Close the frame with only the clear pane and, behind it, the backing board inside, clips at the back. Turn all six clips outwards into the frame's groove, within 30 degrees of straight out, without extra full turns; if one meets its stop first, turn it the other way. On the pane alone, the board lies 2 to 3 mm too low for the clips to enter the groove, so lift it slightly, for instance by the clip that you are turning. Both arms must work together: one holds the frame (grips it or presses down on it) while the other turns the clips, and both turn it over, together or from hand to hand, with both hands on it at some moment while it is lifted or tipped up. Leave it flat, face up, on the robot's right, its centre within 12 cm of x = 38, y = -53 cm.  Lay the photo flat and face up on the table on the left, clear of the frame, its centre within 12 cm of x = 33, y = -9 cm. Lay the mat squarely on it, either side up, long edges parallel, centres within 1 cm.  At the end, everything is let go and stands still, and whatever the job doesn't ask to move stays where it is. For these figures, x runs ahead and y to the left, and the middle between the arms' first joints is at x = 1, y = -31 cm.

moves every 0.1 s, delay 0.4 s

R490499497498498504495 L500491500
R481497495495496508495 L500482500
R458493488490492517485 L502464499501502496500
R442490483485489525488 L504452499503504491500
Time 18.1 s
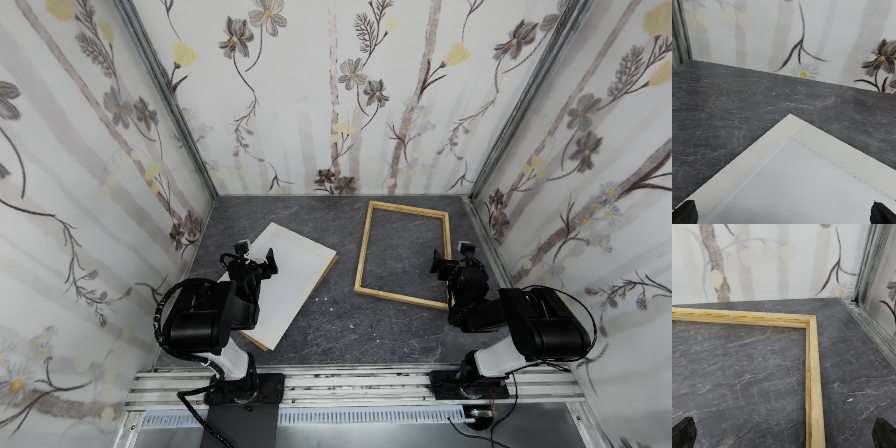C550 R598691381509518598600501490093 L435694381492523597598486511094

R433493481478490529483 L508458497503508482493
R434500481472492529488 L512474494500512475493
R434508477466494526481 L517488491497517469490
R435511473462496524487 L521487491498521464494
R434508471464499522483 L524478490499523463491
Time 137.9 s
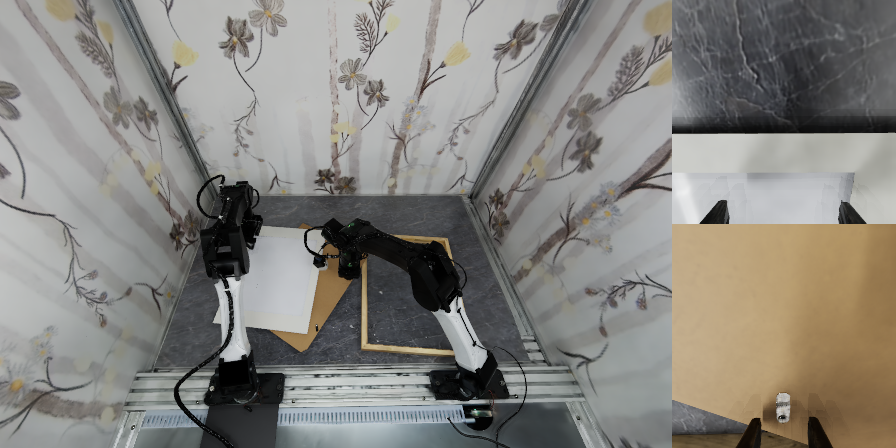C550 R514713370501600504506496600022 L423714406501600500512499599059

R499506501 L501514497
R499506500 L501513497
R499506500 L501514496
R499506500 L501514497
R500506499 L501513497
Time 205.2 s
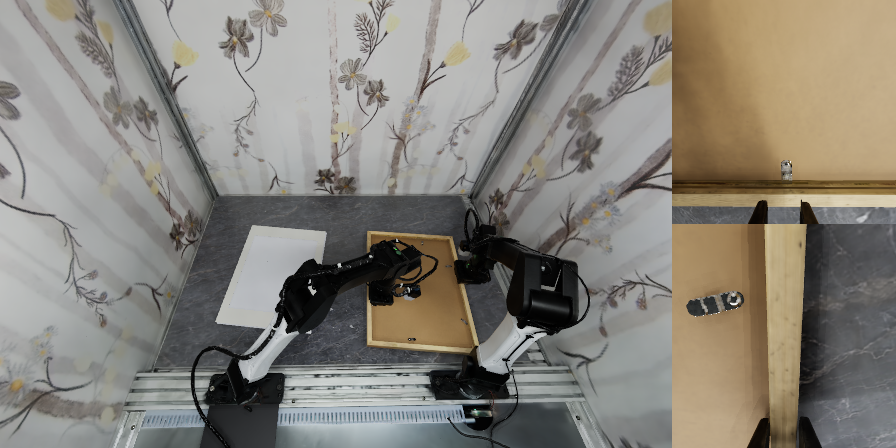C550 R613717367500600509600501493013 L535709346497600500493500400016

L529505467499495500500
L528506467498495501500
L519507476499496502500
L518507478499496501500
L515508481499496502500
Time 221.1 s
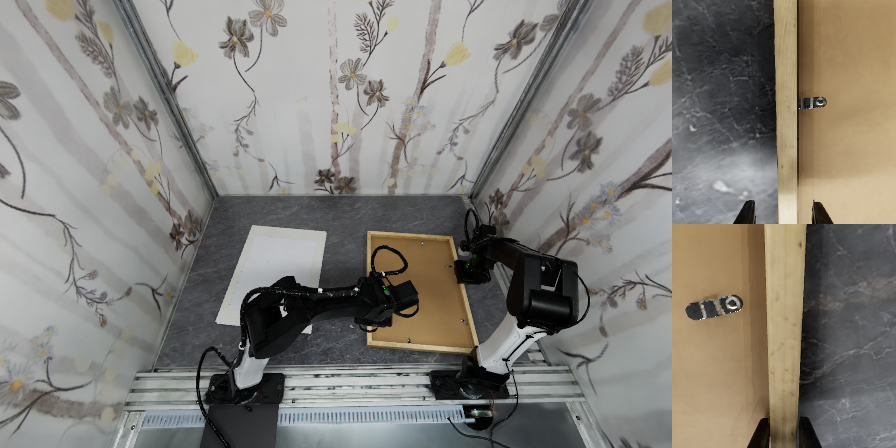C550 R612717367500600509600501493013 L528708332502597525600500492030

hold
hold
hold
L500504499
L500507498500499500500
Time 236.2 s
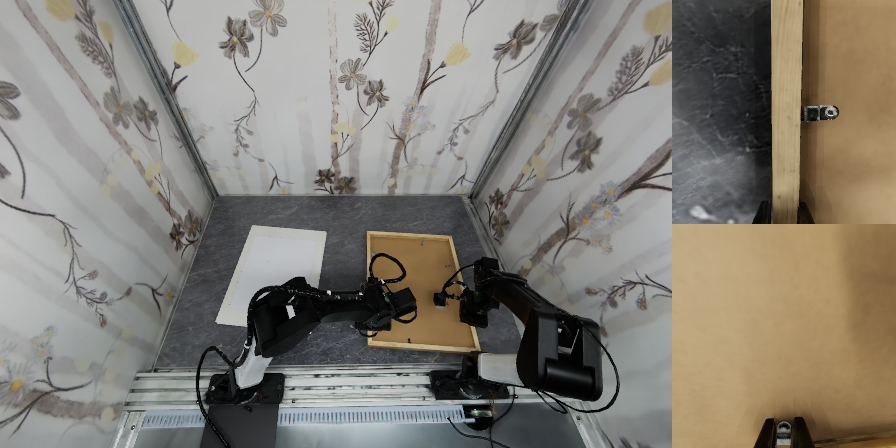C550 R604717334499600500523500597007 L529716332502597525600500494013

R501490500
R501486499
R500486496
R499489492497500500500
R499491490496500500500
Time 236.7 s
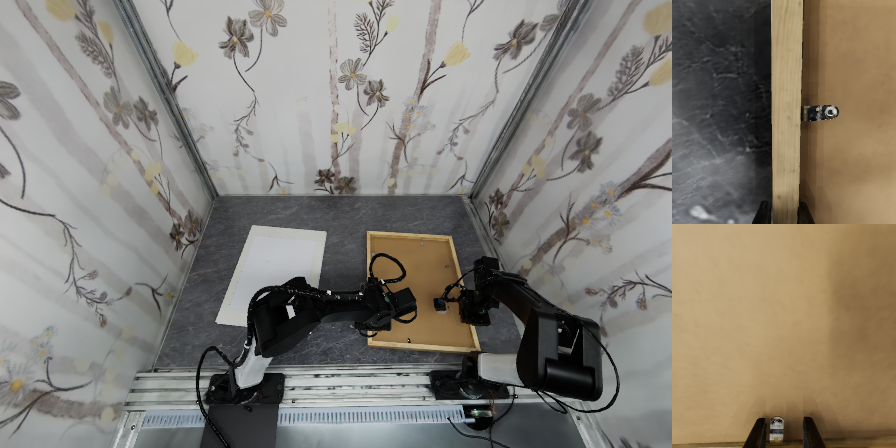C550 R604716335500600502508498600016 L529716332502597525600500494013

R499495490496500500500
R499498492496500500500
R500501492496500500500
R500501493497500500500
R500501494
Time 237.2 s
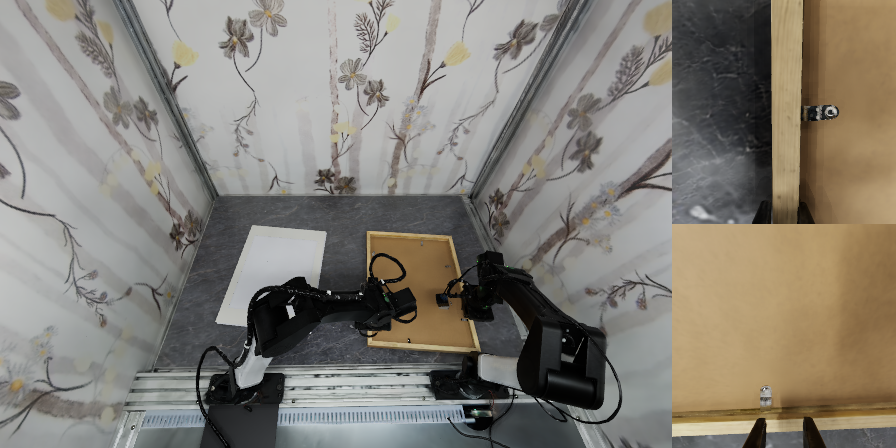C550 R605710337500600504507496600016 L529716332502597525600500494013

R500502495
R500501495
R500501496
R500501497
R501501498
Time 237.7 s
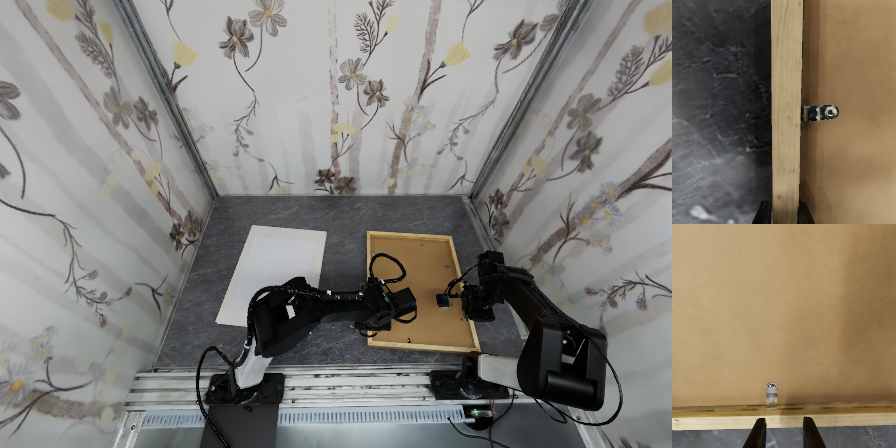C550 R604710336500600503507497600016 L529716332502597525600500494013

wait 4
R500501506499513500500
R501500514499525501500
R502498525500544501500
R503496535501557500500
R503495542502568500500
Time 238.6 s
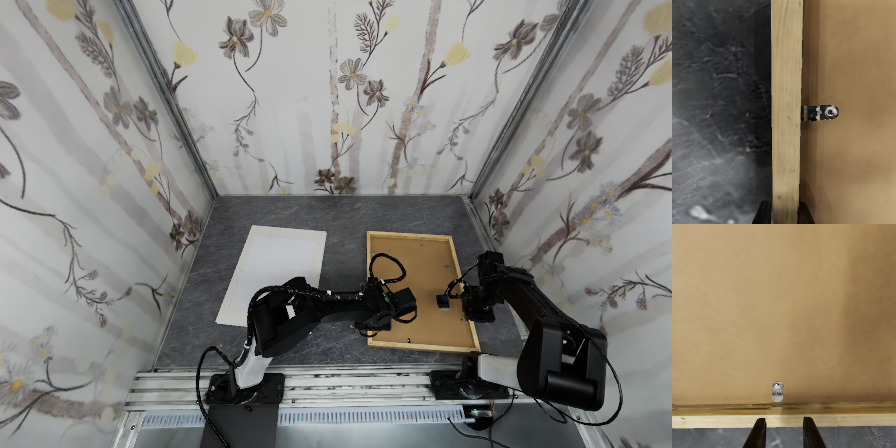C550 R604710335500600502508498600016 L529716332502597525600500494013

R503496545502575500500
R503496546502580500500
R502496546502582500500
R502496544502580500500
R502497541502578501500
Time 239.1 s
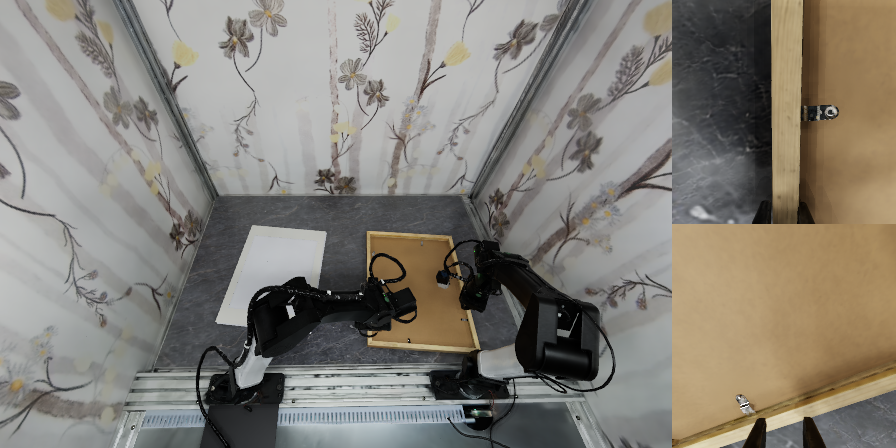C550 R606709344500600499559501580016 L529716332502597525600500494013

R501498540501579501500
R501498541501580501500
R500498543501582502500
R500498543501583502500
R500500540501581502500
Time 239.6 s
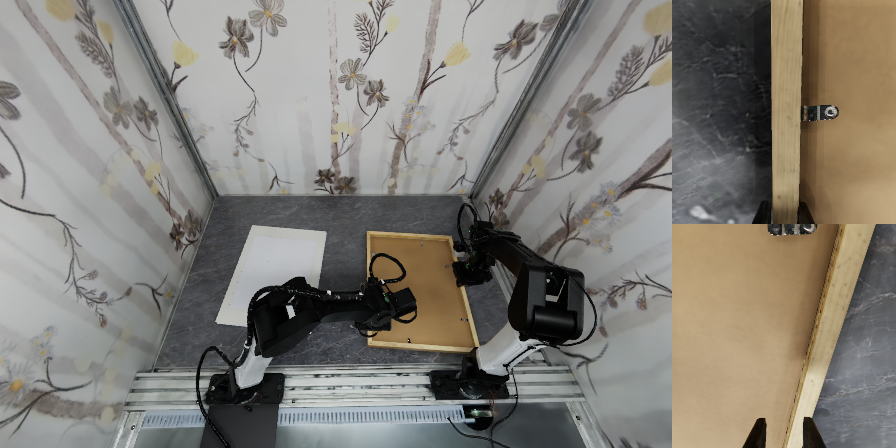C550 R607708361500600501600500499016 L529716332502597525600500494013

R499501539501578502500
R497509527500559502500
R497515518500542502500
R496519508500525501500
R496518508501514501500
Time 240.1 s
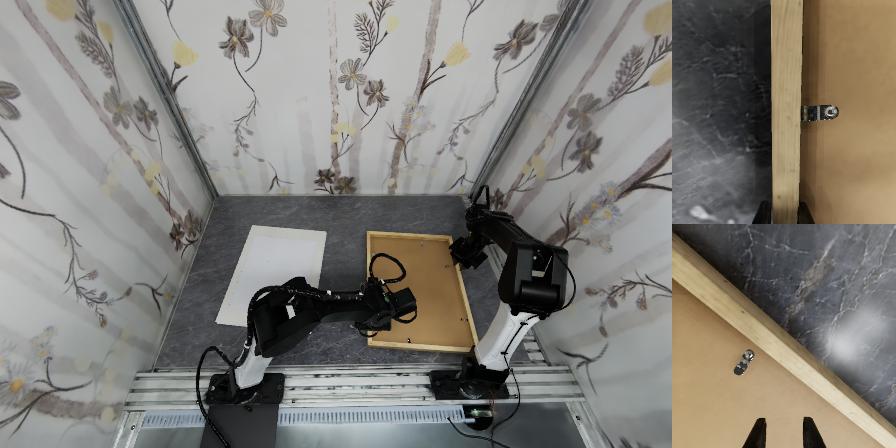C550 R609707377500600502557501418016 L529716332502597525600500494013

R496514507502507501500
R496513505501504501500
R496511503
R496510503
R496510503
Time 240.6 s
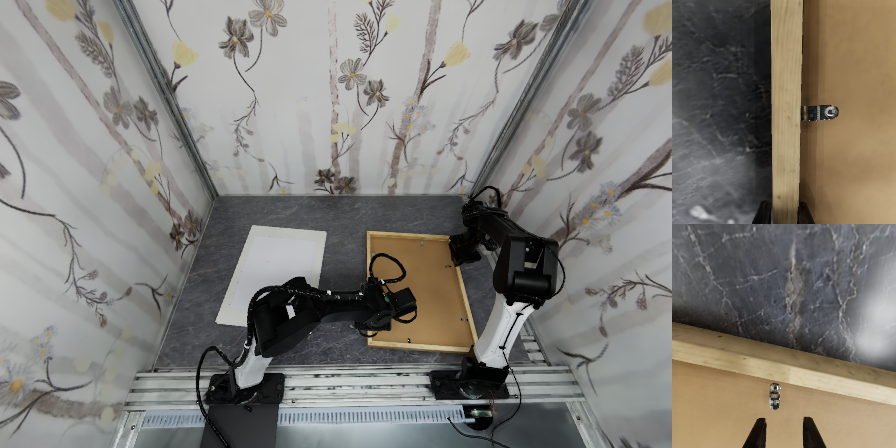C550 R608710382500600501517501402016 L529716332502597525600500494013

R496510502
R497508502
R498505501
R499501501
hold
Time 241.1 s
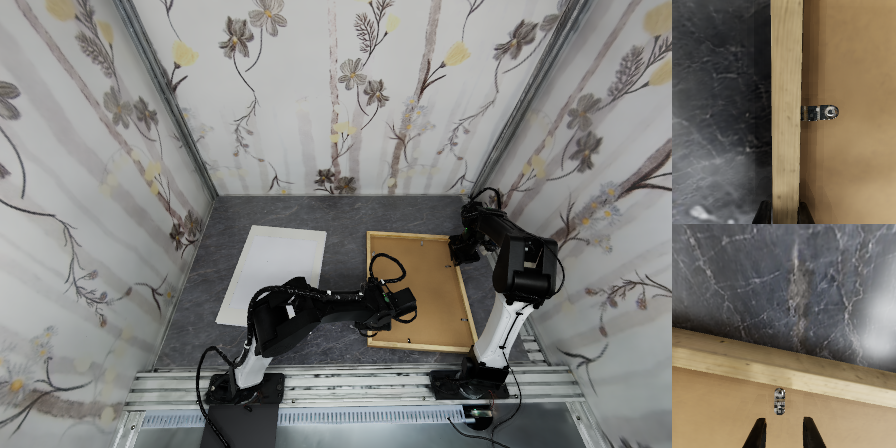C550 R608711382500600502515502401016 L529716332502597525600500494013

hold
hold
hold
R500501500500501500506
R500503501500502500506
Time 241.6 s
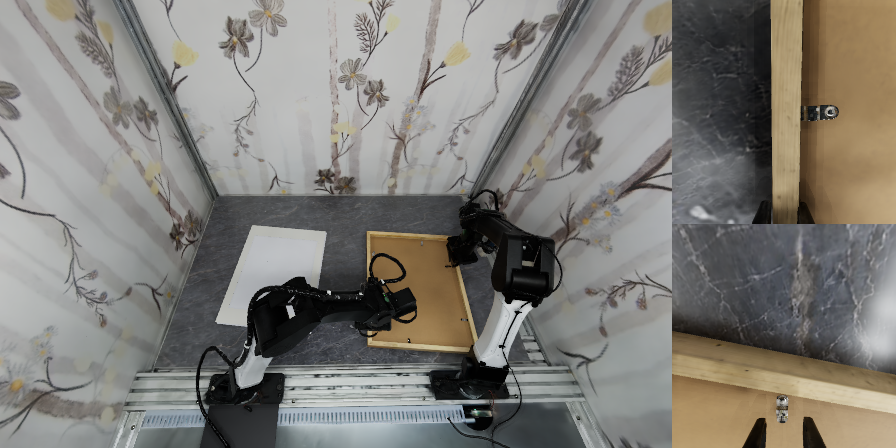C550 R608713383500600502514502401016 L529716332502597525600500494013

R500507501500502500505
R499510501
R500510500
R500508501
R500506501
R500507501
R500509500
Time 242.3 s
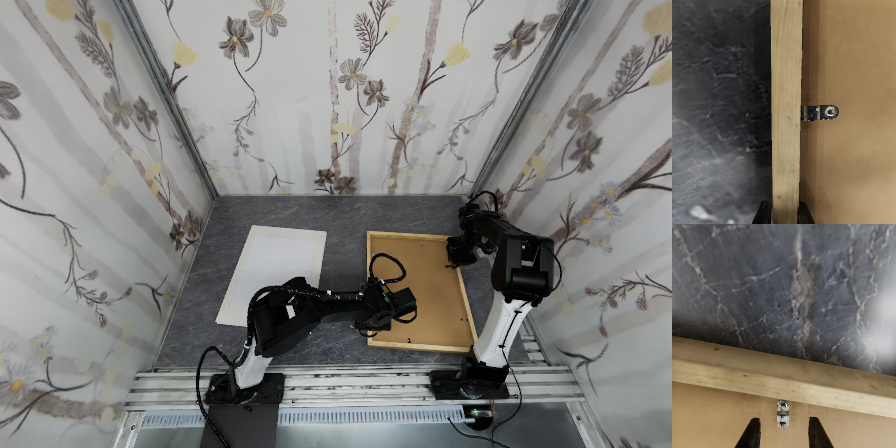C550 R607715383500600502513502401023 L529716332502597525600500494013

R500508501
R500507501
R501505501
R500503501
R500503500
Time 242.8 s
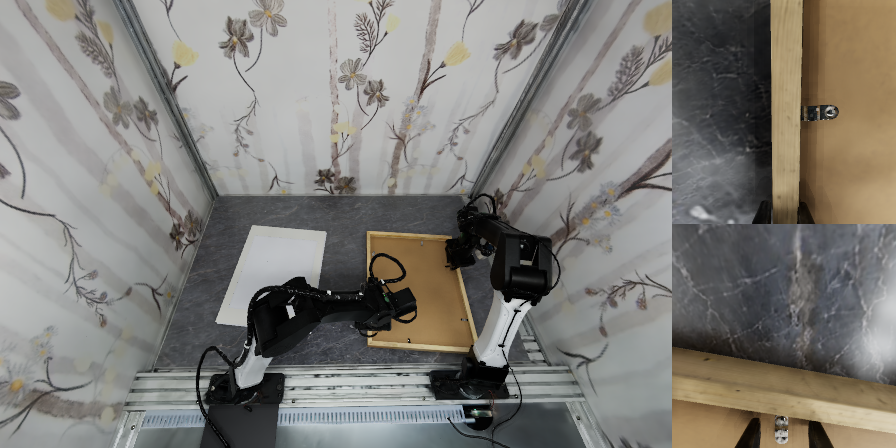C550 R607717383500600502513502401023 L529716332502597525600500494013

R500503499
R500503499
R500503499
R500503499
R500503499
R500503499
R500503499
R500503499
R500503499
R500503499
R500502500499501500478
R500501501499501500478
R500500502500500500492
R500498503500500500494
R500495503500500500494
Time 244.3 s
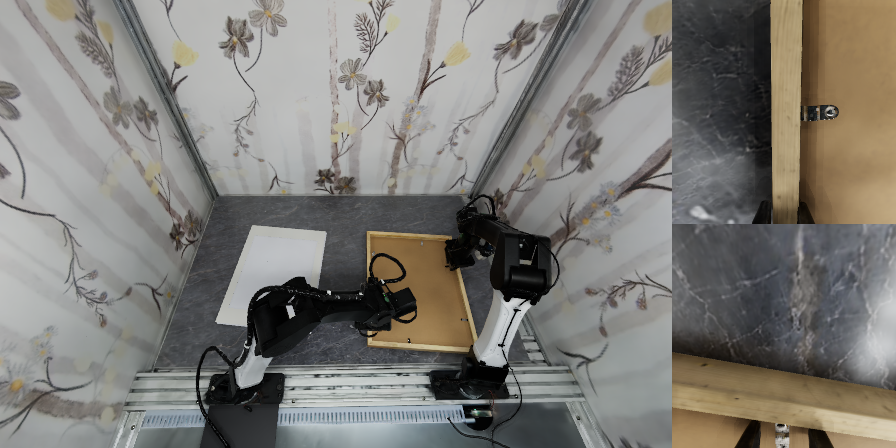C550 R607718383500600501513502401016 L529716332502597525600500494013

R500492503500500500494
R500492503500481500494
R500491503500462499494
R500492503500446499494
R501492503500437499494
R501492503500432499494
R501492503501430499494
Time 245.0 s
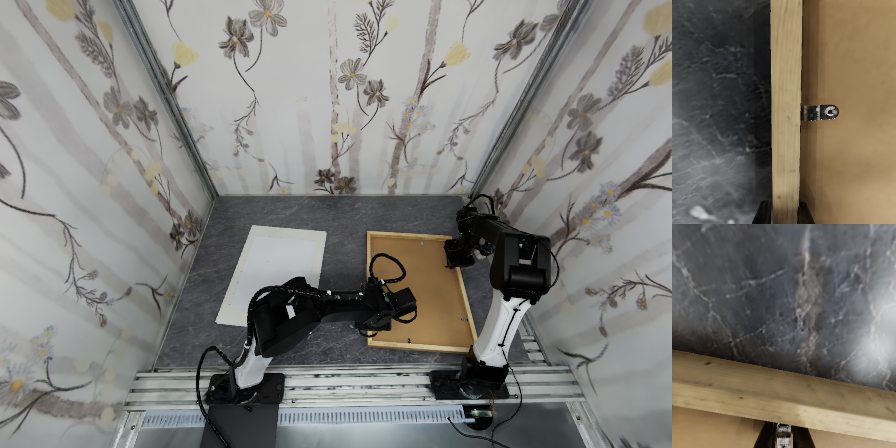C550 R607718383499600501519501402007 L529716332502597525600500494013

R501492503501429499494
R501492503501429499494
R501492503501428499494
R501492503501428499494
R501492503501428499494
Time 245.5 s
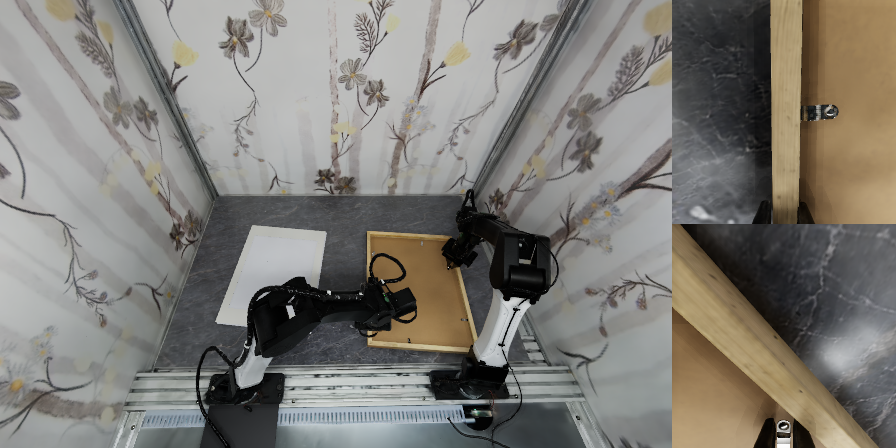C550 R608718383499600501579501439007 L529716332502597525600500494013

R501492503501428499494
R501492503501447499494
R501492503501466499494
R501492503501482499494
R501492503501490499494
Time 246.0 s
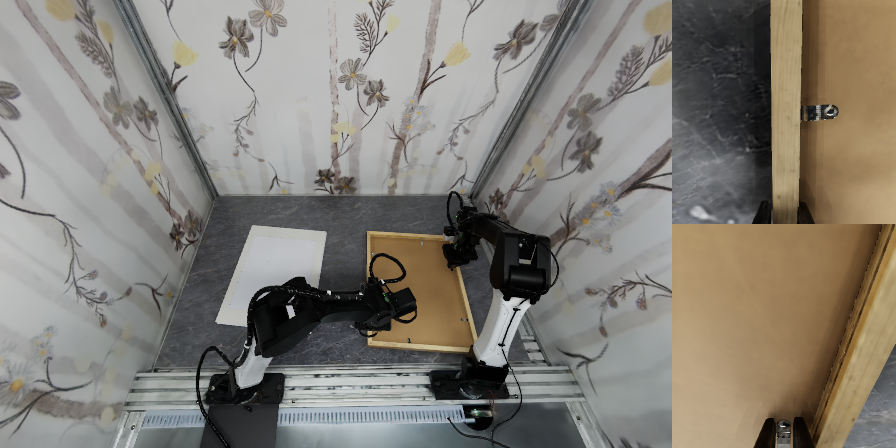C550 R608718383499600500598501517007 L529716332502597525600500494013

R501492503501495499494
R501492503
R500492503
R500493502
R500494501
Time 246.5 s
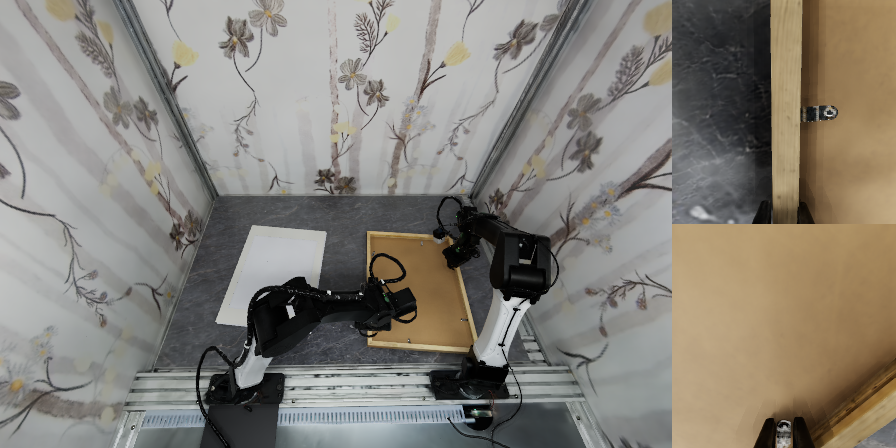C550 R608718383499600500585501552007 L529716332502597525600500494013

R500495501
R500495502
R500495501
R500495501
R500496501
R500497501
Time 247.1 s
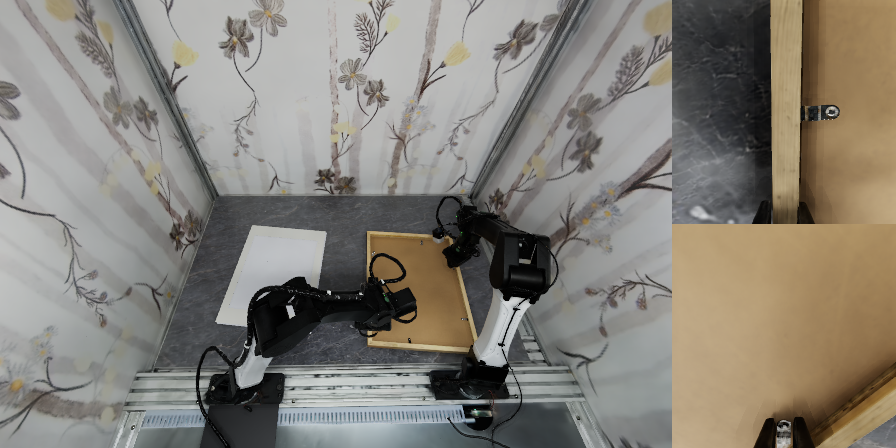C550 R608717384499600500584501554007 L529716332502597525600500494013

R500497501
R500497501
R500497501
R500497501
R500497501
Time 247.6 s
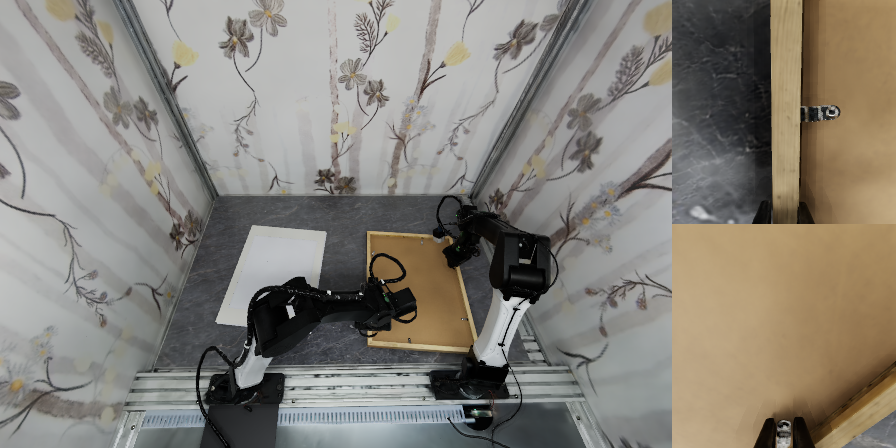C550 R608717384499600500585501552007 L529716332502597525600500494013

R500497501
R500497501
R500497501
R500498501
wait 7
R500503500
R500505500
R500505500
R500505500
R500505500
R501505500
R501505500
R500505500
R500505499
R500504499
R500503499
R500503499
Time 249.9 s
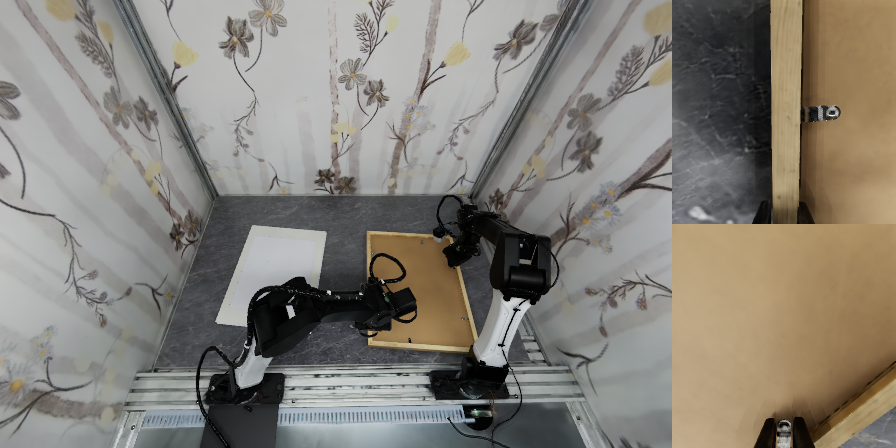C550 R608716384500600500585500552007 L529716332502597526600500494013

R500503500
R500502499
R500502500
R500502500
R500502500
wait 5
R500501500500493500494
R500501500500486500494
R500500500500481500494
R500499500500480500494
R500499500500479500494
R500498499500479500494
R500498499500480499494
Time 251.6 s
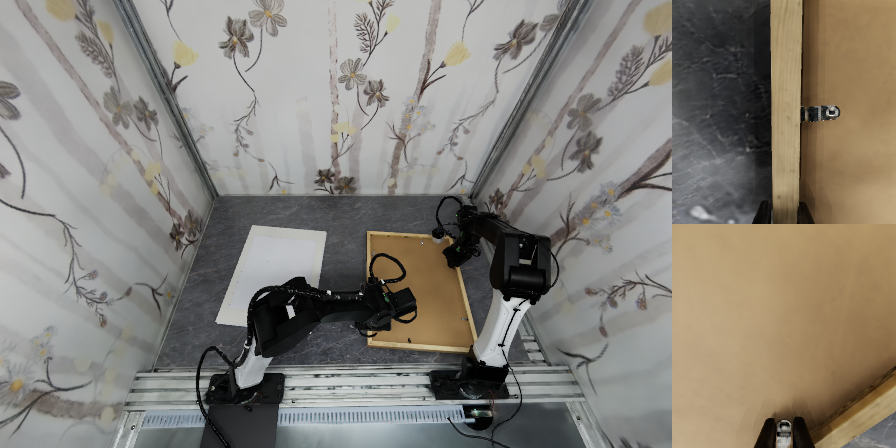C550 R608717384499600500582500557007 L529716332502597525600500494013

R500497499500480499494
R500497499500478499494
R500497499500476500494
R500498499500469499494
R500498499500464499494
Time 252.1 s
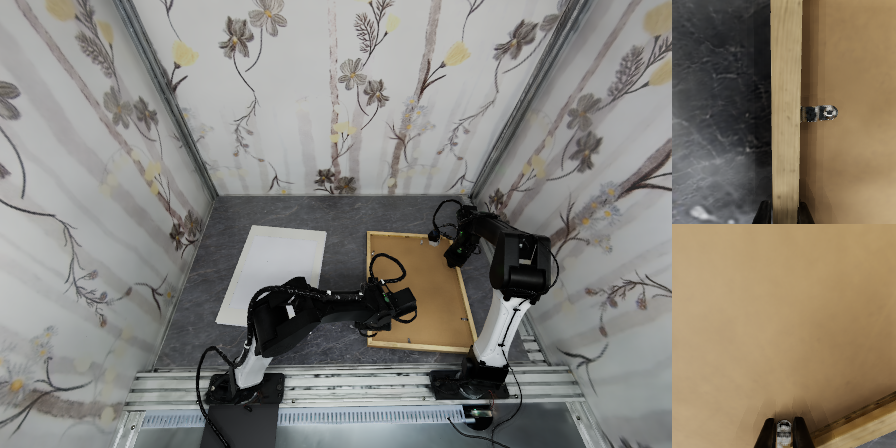C550 R607717384499600500567500574007 L529716332502597525600500494013

R501499499500459499494
R501499499500457499494
R501499499500468499494
R501499499500480499494
R501499499499489500514
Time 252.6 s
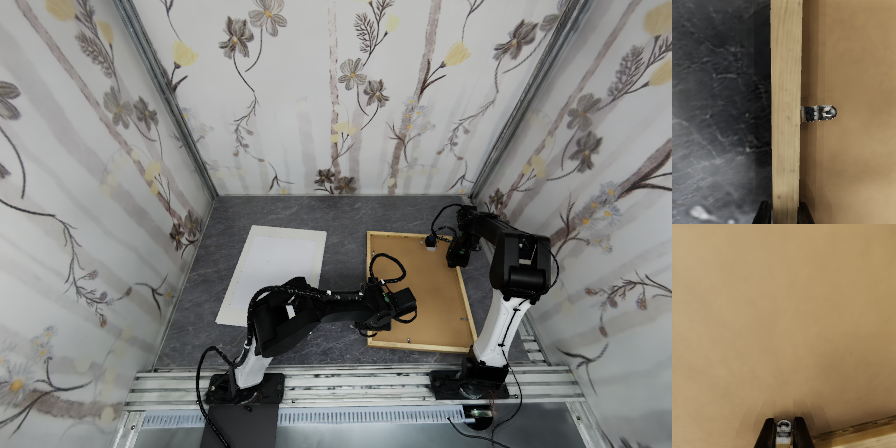C550 R607717384499600500540500592007 L529716332502597525600500494013

R501500499499494500510
R501493499500496500507
R500487498
R500482497
R500478498
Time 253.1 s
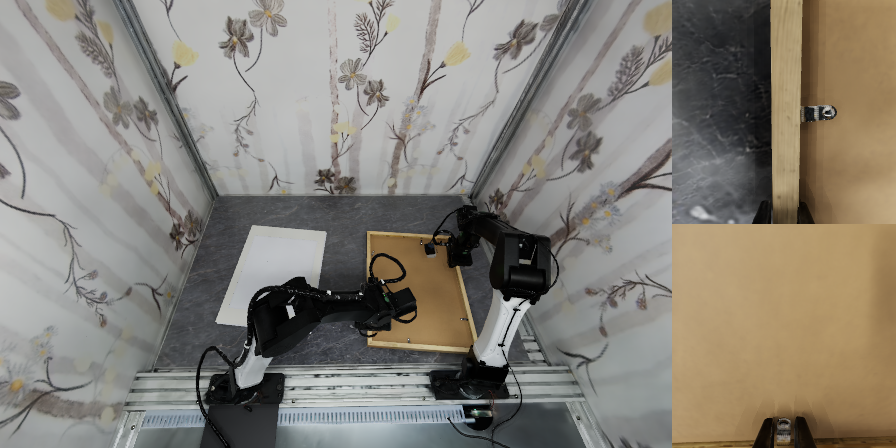C550 R607717384500600501511499599013 L529716332502597525600500494013

R501476498
R501477498
R500482497
R500487496
R501490496
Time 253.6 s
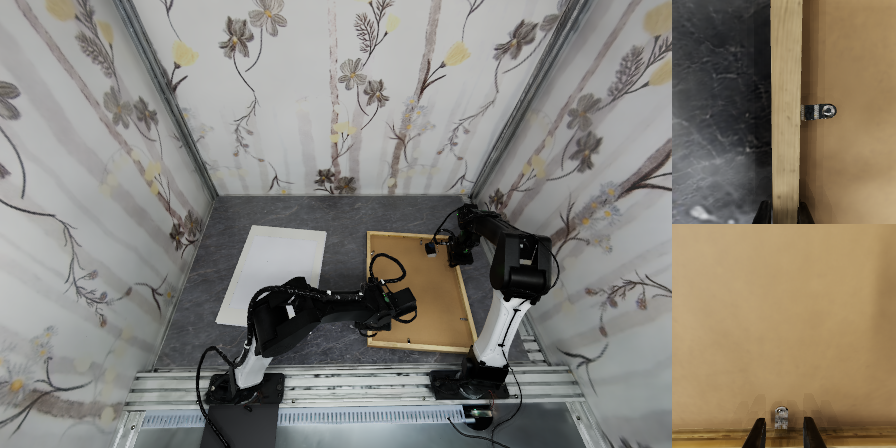C550 R607715385500600501508499600017 L529716332502597525600500494013

R501490497
R501490498
R501490498
R501491499
R500494499
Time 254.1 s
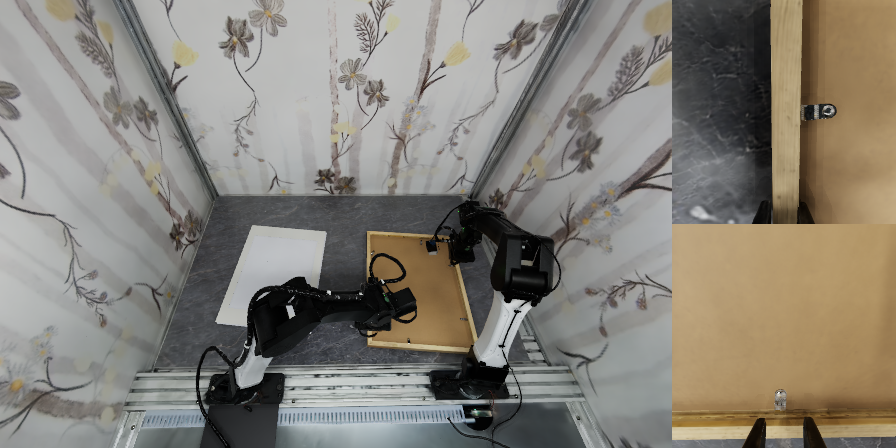C550 R607712385500600501508499600017 L529716332502597525600500494013

R500497499
hold
hold
hold
hold
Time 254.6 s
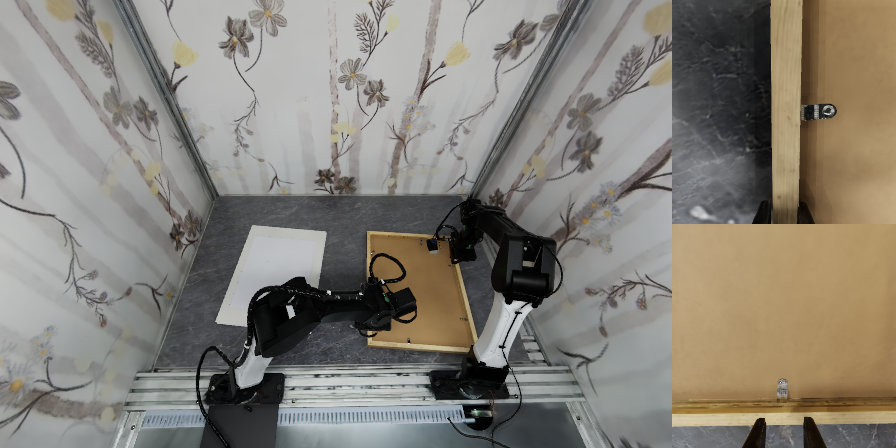C550 R607709384500600501508499600017 L529716332502597525600500494013

R496500507500512500500
R491500514500524500500
R483500524499545501500
R475506529497560502500
R472513529495572503500
R472515527494578504500
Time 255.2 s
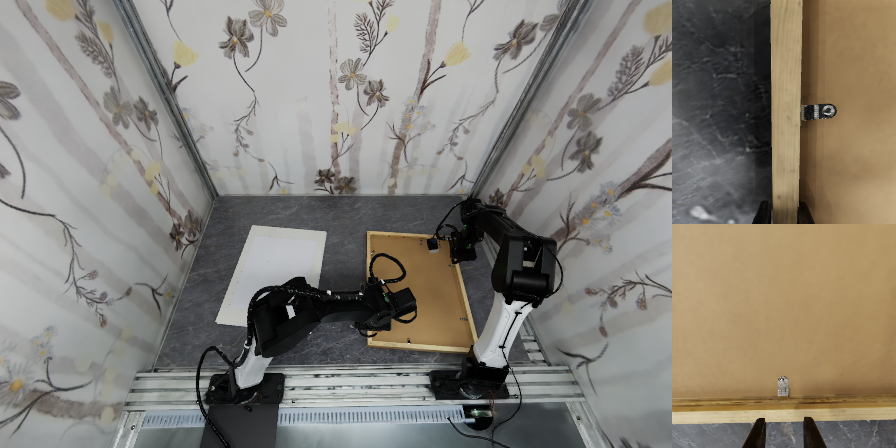C550 R607708385500600502512498599017 L529716332502597525600500494013

R474513525494579504500
R476511525495579504500
R476512524495578503500
R475514524494578503500
R481523515494562503500
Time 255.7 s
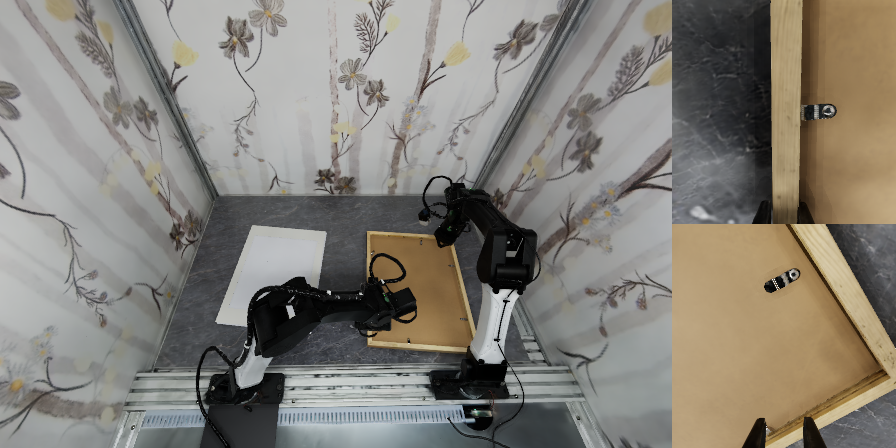C550 R598704400500600506573496568017 L529716332502597525600500494013

R487532505493546503500
R494535496493529502500
R497535497494517501500
R498530499496510501500
R498528499496506501500
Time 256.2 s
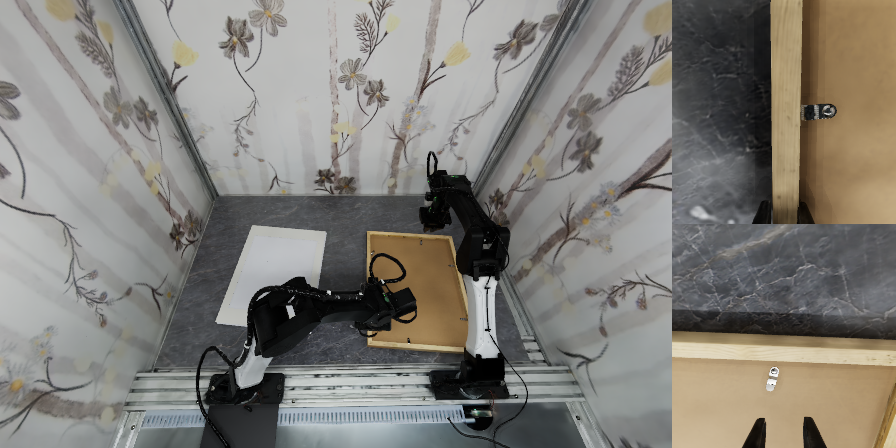C550 R588704412499600507600501492017 L529716332502597525600500494013

R498526499496504501500
R498525499496503501500
R498525499497502501500
R498524499497502501500
R498521499497502500500
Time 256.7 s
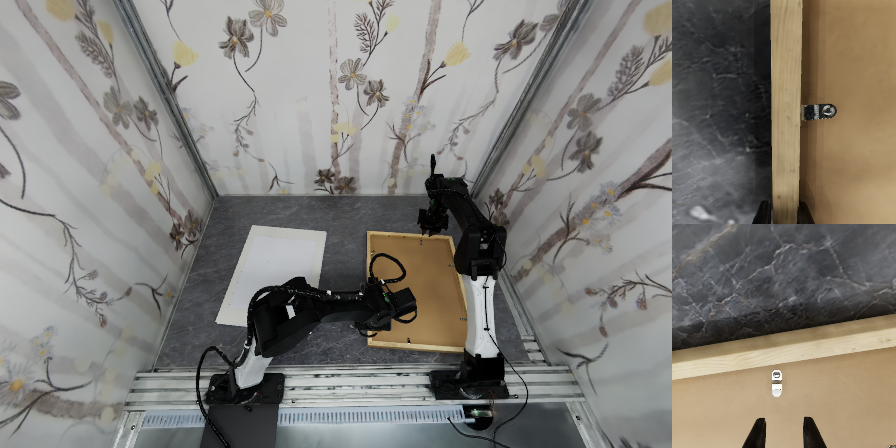C550 R588707411500600503597501474017 L529716332502597525600500494013

R498513501
R498505501
R498498501
R498496500
R499496499
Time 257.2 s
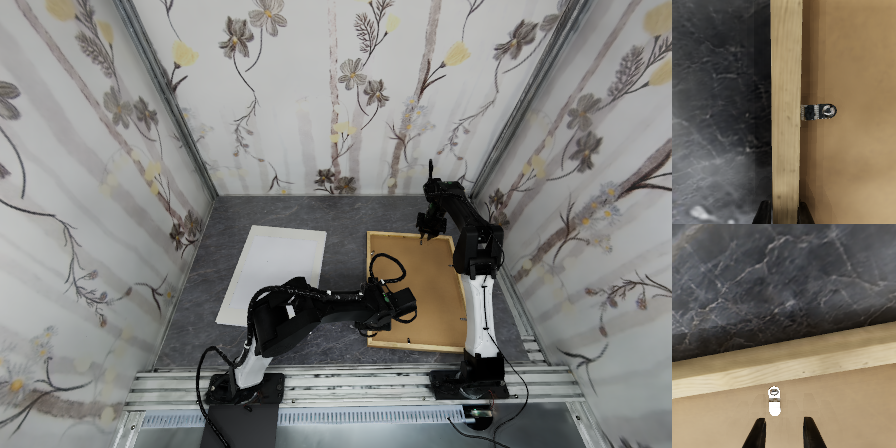C550 R588713410500600500596500472017 L529716332502597525600500494013

R500496499
R500496499
R501496500
R501496500
R501496500
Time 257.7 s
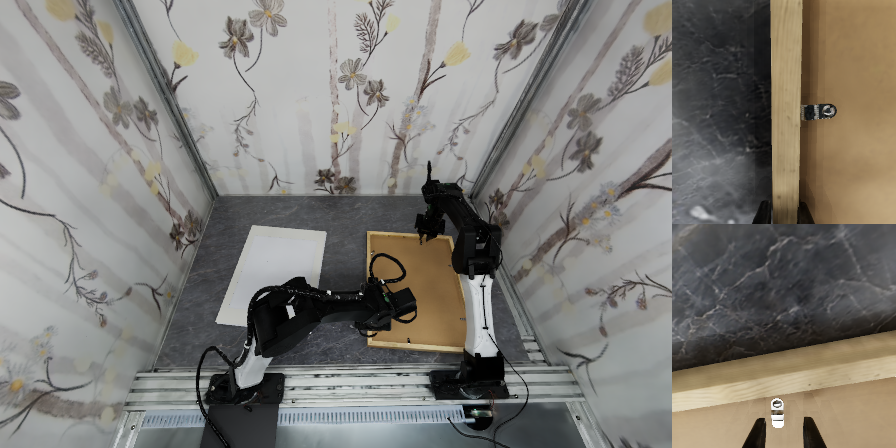C550 R587714410500600500596500471017 L529716332502597525600500494013

R500496501
R500496501
R499497501501500500504
R498498502
R497501502501500500505
R496503502
R497505501
R498506500
R499505500
R499502501
R499500502
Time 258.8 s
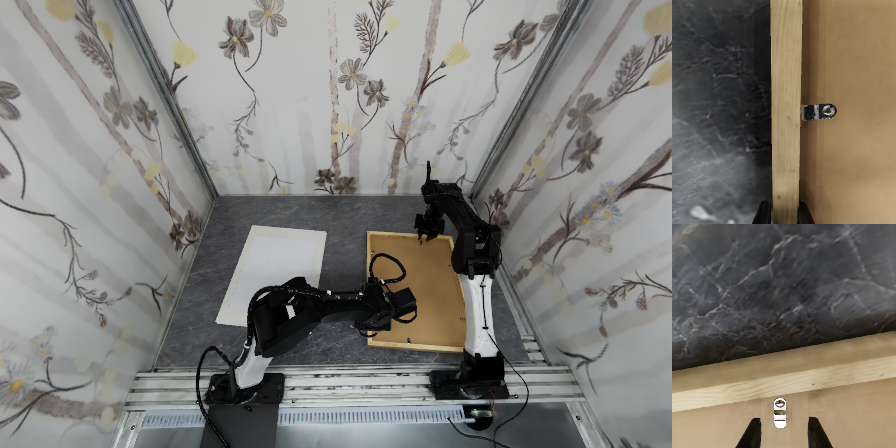C550 R587714410500600500596500472022 L529716332502597525600500494013

hold
hold
hold
hold
hold
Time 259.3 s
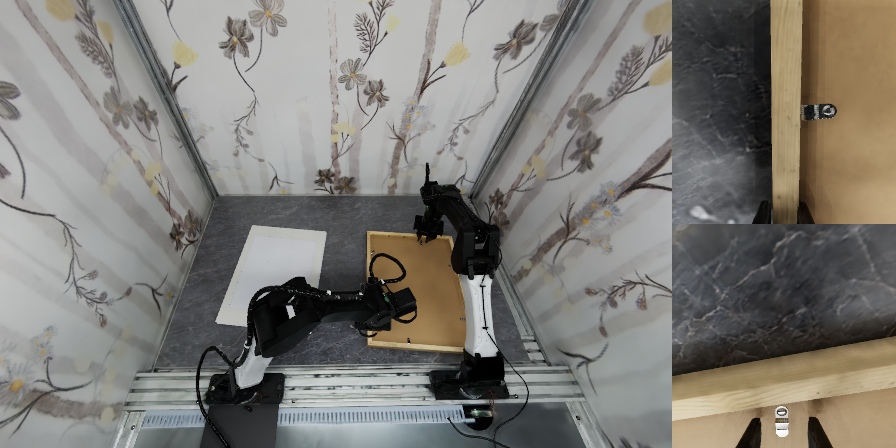C550 R586716410500600500596500472022 L529716332502597525600500494013

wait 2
R500501500
R500503500
R500505500
R500507500
R500506501
R500505502
R500504502
R500504502
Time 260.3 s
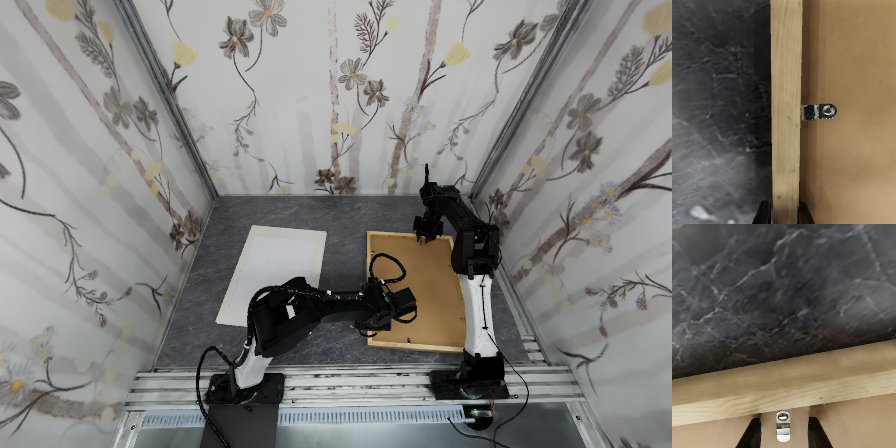C550 R586717410500600500596500471022 L529716332502597525600500494013

R500504502
R500505502
R500504502
R500504502
R500504502
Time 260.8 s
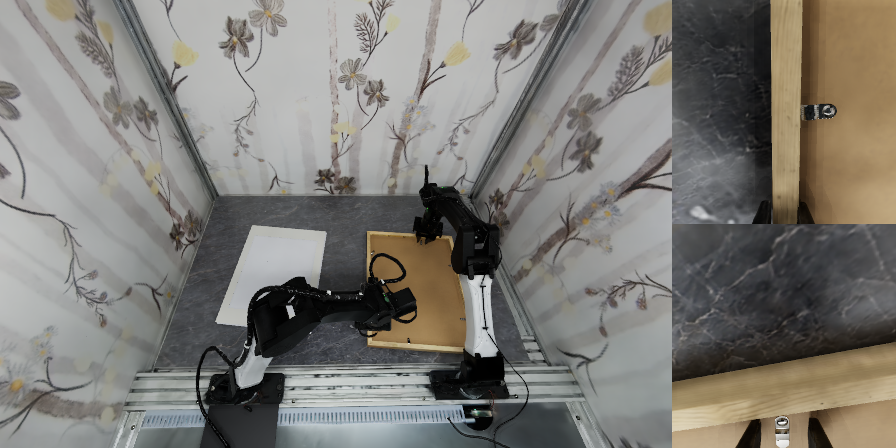C550 R586718410500600500596500471022 L529716332502597525600500494013

R500504502
R500504502
R500504502
R500504501
R500504501
R500504501
R500504501
R500504501
R500502501500500500478
R499501501500500500478
R501501499499500500493
R501501498499500500494
R501500498499481500494
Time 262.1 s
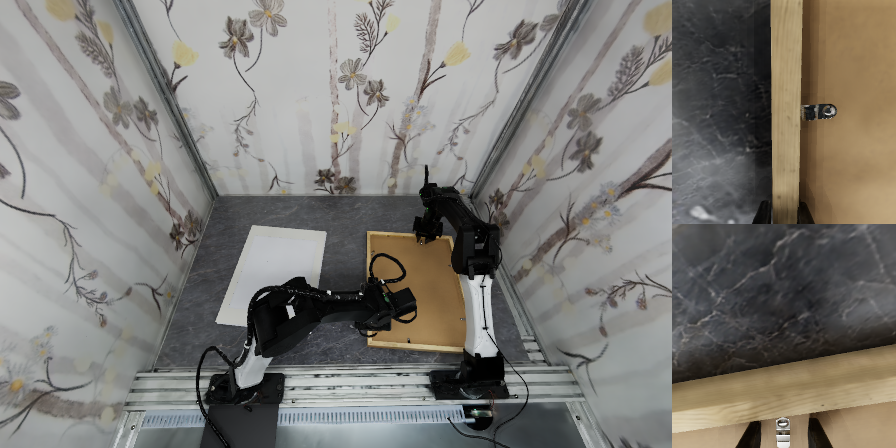C550 R586718410499600501596501471015 L529716332502597525600500494013

R501500498499462499494
R501500498499446499494
R502500498499437499494
R502500498498433499494
R502499498498431499494
R502499498499430498494
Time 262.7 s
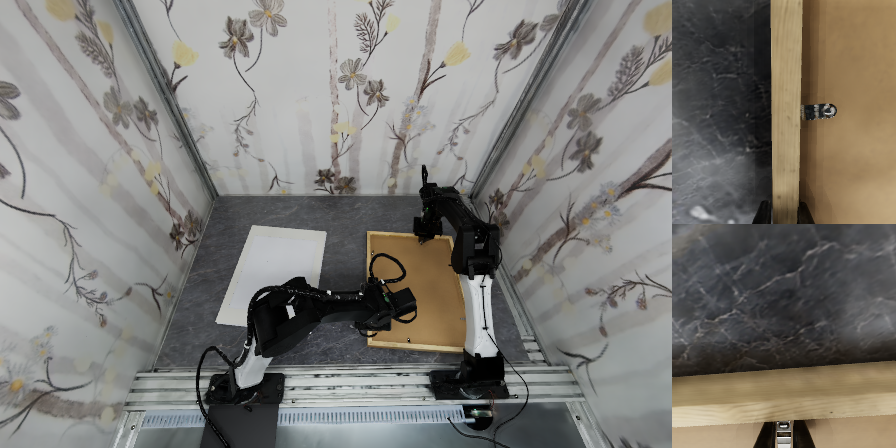C550 R586718411499600502599501489007 L529716332502597525600500494013

R503499498499430498494
R503499499499429498494
R502499499499429498494
R502499498498448498494
R502499498498467498494
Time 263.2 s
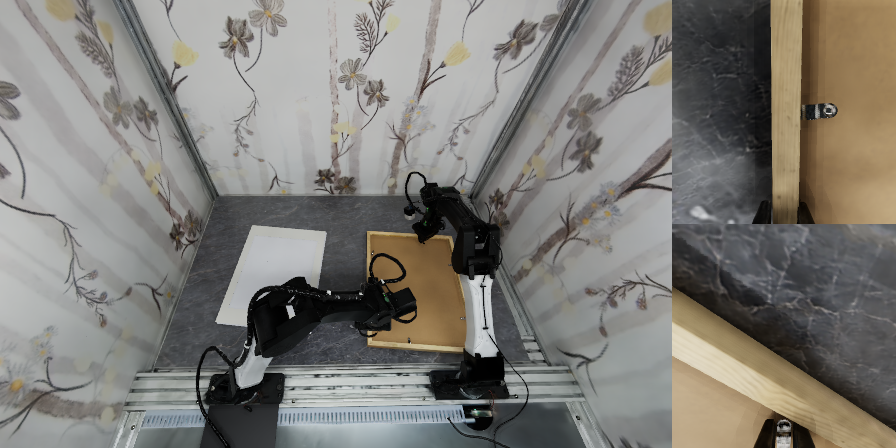C550 R586718411499600501578500562007 L529716332502597525600500494013

R502499497498482498514
R502499496498489499506
R502493496498493499500
R502487497498496499500
R502480495498497499500
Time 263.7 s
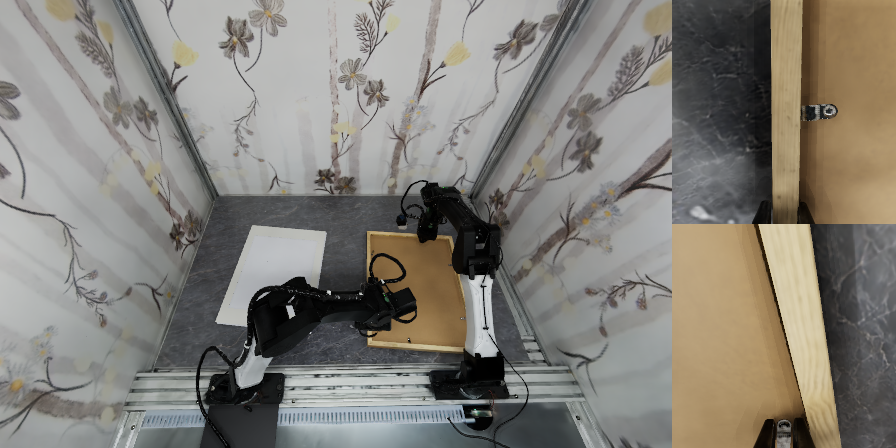C550 R586718412499600502528499596008 L529716332502597525600500494013

R502474496
R502478496498509499500
R502482494497519500500
R503487490495541501500
R503491488494558502500
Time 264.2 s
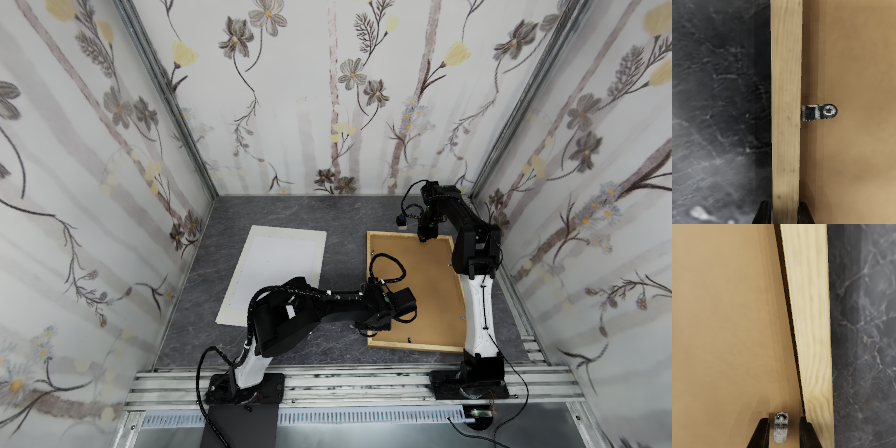C550 R586716413499600503521498598013 L529716332502597526600500494013

R503492489494568502500
R503492491495572502500
R503492491495574502500
R503494490495575502500
R503495490495575502500
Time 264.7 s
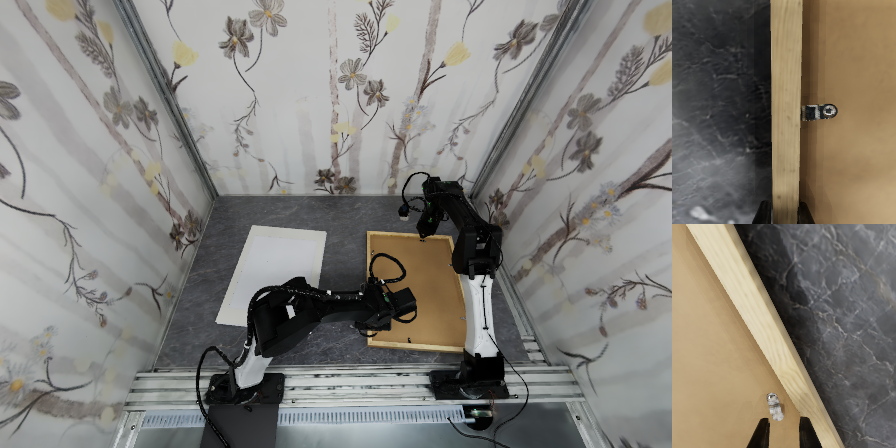C550 R586712414499600505555497583013 L529716332502597526600500494013

R503495491495575502500
R503494492495577502500
R502493493496580503500
R502494492496580503500
R503494491495578503500
